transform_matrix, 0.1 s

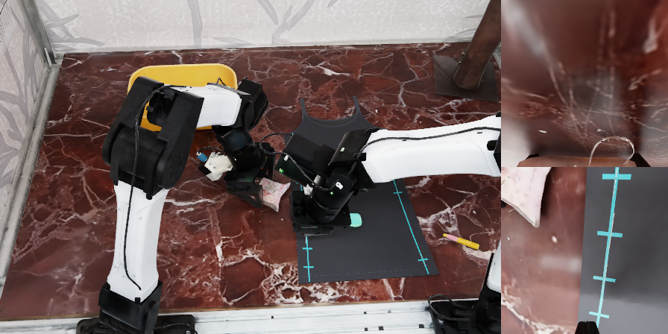R 173 -2 47, 9 19 -98, 4 -98 -18, 1. L 290 72 14, -15 -35 -92, 92 -40 0, 60. Camera -315 130 883, 61 -3 -79, -5 -100 0
right matrix: 0.995 0.044 0.092 0.173 0.026 -0.982 0.187 -0.002 0.098 -0.183 -0.978 0.047; gripper: 0.001
left matrix: 0.367 0.918 -0.149 0.290 0.849 -0.396 -0.350 0.072 -0.380 0.002 -0.925 0.014; gripper: 0.060

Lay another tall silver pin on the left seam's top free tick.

right matrix: 0.999 0.020 0.051 0.169 0.012 -0.987 0.161 -0.008 0.054 -0.160 -0.986 0.034; gripper: 0.000
left gripper: 0.042
